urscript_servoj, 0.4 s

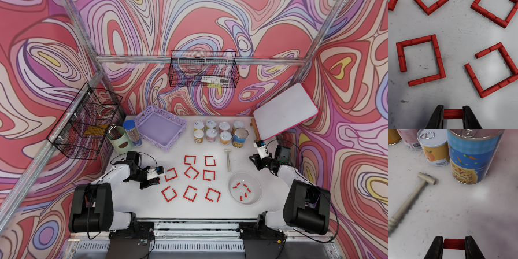R joints -19 84 40 -9 -34 -31, 350 -325 89, 66 36 -65, 43 -90 -6, 21. L joints 2 82 39 -43 37 81, 223 211 52, 8 -60 -80, -98 -17 3, 21. Camera -101 17 896, 63 0 -78, 0 -100 1
servoj([-0.3266, 1.4614, 0.6899, -0.1503, -0.6018, -0.5473]) # right
rq_move(196) # right
servoj([0.0371, 1.4369, 0.6762, -0.7421, 0.6414, 1.4096]) # left
rq_move(197) # left

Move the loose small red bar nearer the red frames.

servoj([-0.4139, 1.7511, 0.6160, 0.3097, -0.8784, -0.6563]) # right
rq_move(255) # right
servoj([0.2613, 1.6084, 0.6512, -0.7589, 0.9066, 1.7470]) # left
rq_move(255) # left
